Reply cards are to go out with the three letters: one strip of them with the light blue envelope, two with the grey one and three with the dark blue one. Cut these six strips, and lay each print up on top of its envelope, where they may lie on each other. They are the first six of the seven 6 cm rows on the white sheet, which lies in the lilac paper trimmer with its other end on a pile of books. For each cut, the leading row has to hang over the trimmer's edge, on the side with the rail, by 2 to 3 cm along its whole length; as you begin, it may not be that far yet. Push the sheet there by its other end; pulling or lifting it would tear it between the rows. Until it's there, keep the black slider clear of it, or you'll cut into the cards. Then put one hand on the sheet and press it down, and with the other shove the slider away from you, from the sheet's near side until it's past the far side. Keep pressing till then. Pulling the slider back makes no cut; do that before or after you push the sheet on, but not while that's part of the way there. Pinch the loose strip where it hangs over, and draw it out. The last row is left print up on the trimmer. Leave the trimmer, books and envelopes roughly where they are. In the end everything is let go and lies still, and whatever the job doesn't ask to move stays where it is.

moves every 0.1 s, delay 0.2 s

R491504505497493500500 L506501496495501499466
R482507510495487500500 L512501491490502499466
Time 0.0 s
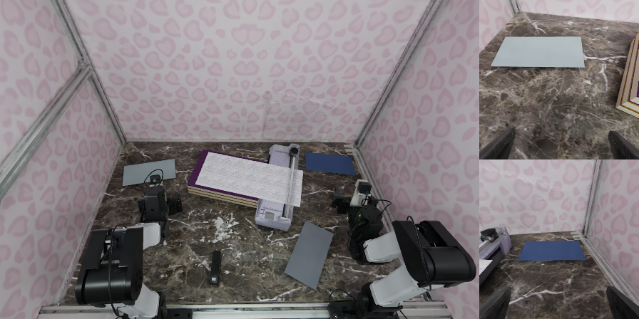C549 R608686378515511598599496486095 L436705378481557580598503521087

R471507521493477500495 L526487494488504497460
R465504529492470500495 L539468501490506496475
R463503535491466499494 L556461509491508494466
R460505535490464499500 L566466509490509493478
R458507534489462499494 L577481507486510491472
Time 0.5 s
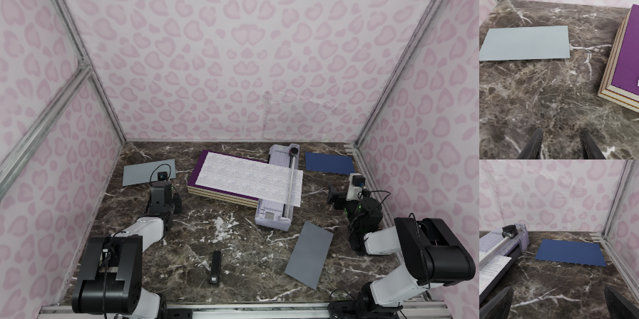C549 R600686387491515598600496509089 L448698379490565575599501513028

R459508532488462499500 L581491506484510491482
R460510530488462499491 L582499507482510491495
R461512528488463499493 L583500506483510490500
R462517526486463500489 L583501507484510490500
R464520524485463500492 L583502507485509490500
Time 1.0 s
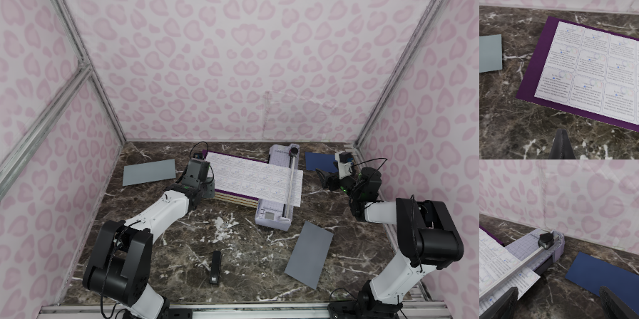C549 R586683405451523584586498550078 L483691385510575565599490495000

R465520522484464501489 L582507507485509491500
R465521519484464502493 L581511505485509492500
R467518519486466501493 L580513504485509492500
R469516519489467500500 L580514503484510493500
R474511513494474499500 L575512504486509493500
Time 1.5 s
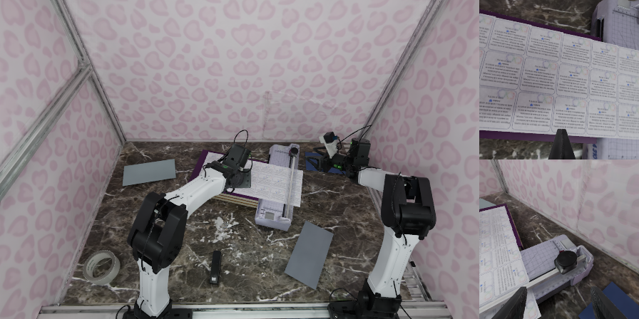C549 R576686422423532556560503580062 L518693390527582551596478484000

R479509506497480499500 L571510505487509494500
R486509495498487499500 L550508502491506495500
R491506495499491500500 L533505501494504497500
R494506493498494501500 L514504497495501499500
R494505494498496502500 L509500500
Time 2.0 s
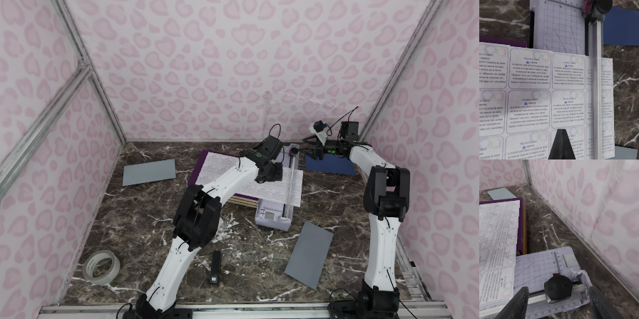C549 R571686430415535539542500591061 L545695395540583539592468476000

R494506494498496502500 L506501499
R495506495498496502500 L504503497
R495506495498496502500 L503506496
R495506495497497502500 L504505496
R495505496497497502500 L504505497
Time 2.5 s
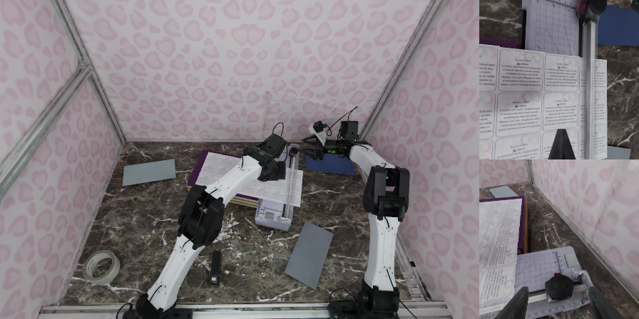C549 R570686430414535538540499592061 L546694396540583539592467477000

R496502497 L504505497
R498500498 L504504497
R499499499 L503502498
hold
L501498501
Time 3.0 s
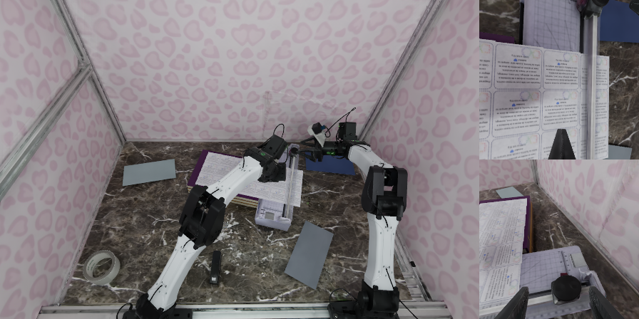C549 R569688429413535534538503593061 L547696395539584537592467477000

hold
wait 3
R500501502501501500500 L507512498501500500500
R499502504502501499500 L515523496
R496508506 L511530493499500501500
R494513508 L504533491496500504500
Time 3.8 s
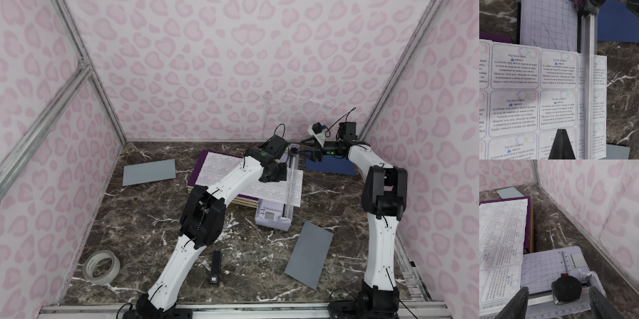C549 R569688429413534535538502593061 L550698394541584536591466476000

R492519509 L495530493495499505500
R492522510 L490524495496498505500
R493519510 L485527491494498507500
R495516511 L481533487492498509500
R497511510500503499500 L472549476486498515500
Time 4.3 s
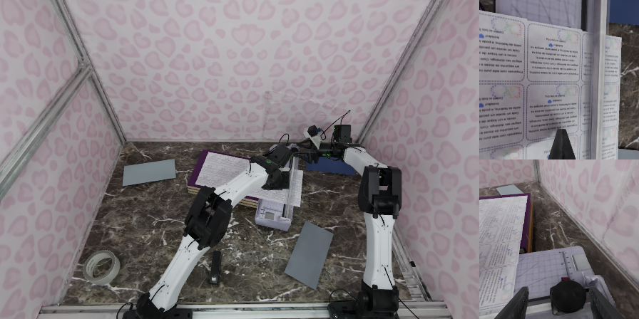C549 R565694430412534533536502593061 L550706391538587532592468478000

R499507508 L460570463479498521500
R501504507 L453580456475499525500
R502502506 L447590448472499528500
R502502505 L447589448472499528500
R502503505 L447588448472499528500
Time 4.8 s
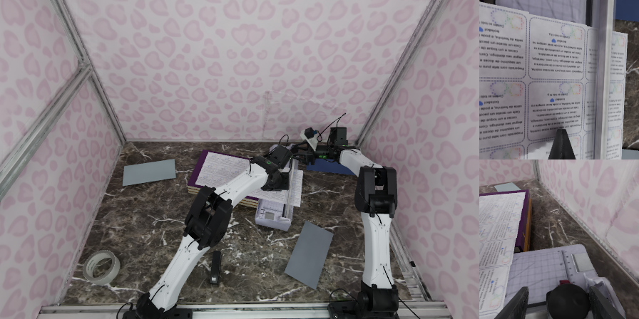C549 R564696431412534533536502593060 L550706391538587532592468478000

R502503505 L447588449472499528500
R502503504 L447588449472499528500
R501503502 L447588449472499528500
R500502501 L447588448472499528500
L448588448472499528500
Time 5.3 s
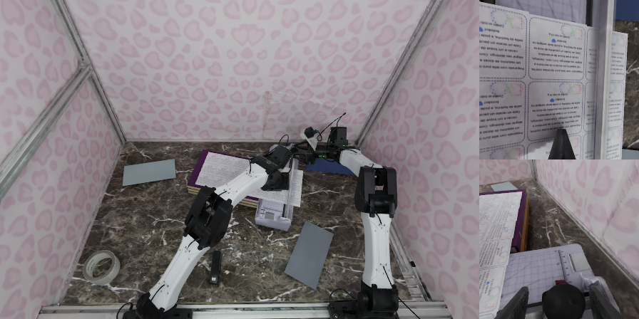C549 R564697432413535535538501593060 L550706391538587532592468478000

L447588448472499528500
L447588449472499528500
L447588449472499528500
L447588448472499528500
L447588448472499528500
L447588448472499527500
L447588449472499528500
L447588448472499528500
L448588448472499527500
L447588448472499527500
L447588448472499528500
L448588448473499527500
L448588448472499528500
L448587449473499527500
L448587449473499527500
R500500500500499501472 L443594444470499530500
R500499500500499501472 L439598440468499531500
